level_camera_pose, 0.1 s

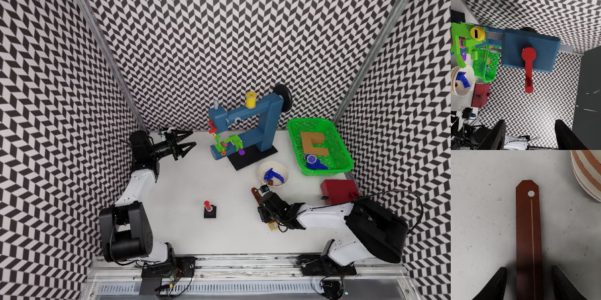R 168 870 351, -22 84 50, 93 2 37, 53. L -141 556 506, 89 0 46, -8 -99 15, 51. Camera 884, -1 78 63, 100 2 0
R542717338478584550593502537053 L465639376589500546492401515051

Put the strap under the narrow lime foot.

R542718338478584550593502537051 L465639376589500546492401515050
